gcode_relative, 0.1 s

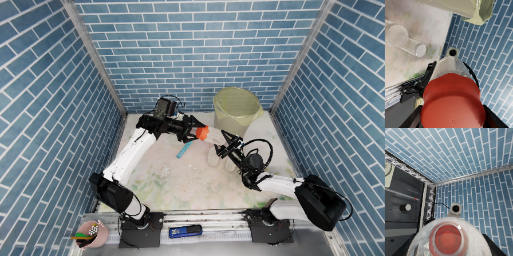R 295 -74 298, 73 61 30, -1 45 -89, 69. L 291 21 348, 11 -87 -49, 30 -44 85, 64. Camera -137 54 903, 63 0 -78, -2 -100 -1

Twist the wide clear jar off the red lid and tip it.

T1 G91 G1 X0.0 Y0.0 Z0.0 A0.0 B0.0 C0.0 S27.9
T2 G91 G1 X0.0 Y0.0 Z0.0 A0.0 B0.0 C0.0 S23.0
